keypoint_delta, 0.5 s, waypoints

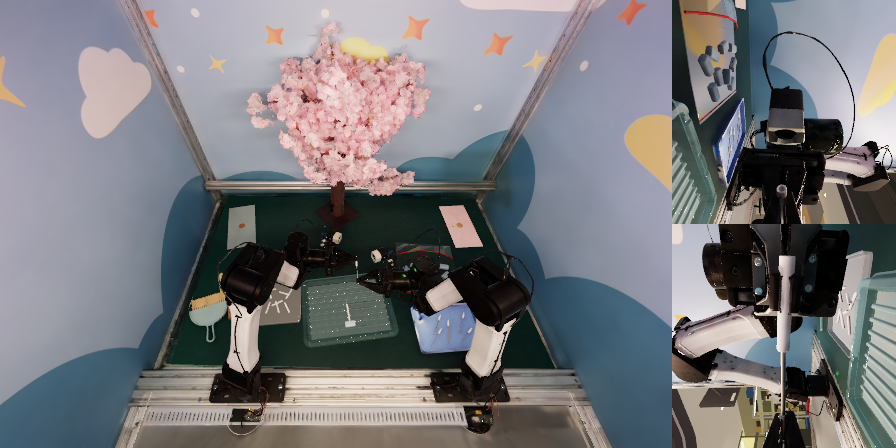R 77 747 388, -100 2 0, 2 100 -3, 4. L 56 751 466, 100 1 -3, 1 -100 7, 4. Camera 883, 0 77 63, 100 0 0

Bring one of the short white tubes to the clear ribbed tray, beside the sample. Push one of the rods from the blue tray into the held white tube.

R501500499499505502499496503 L502498454499503506500494508
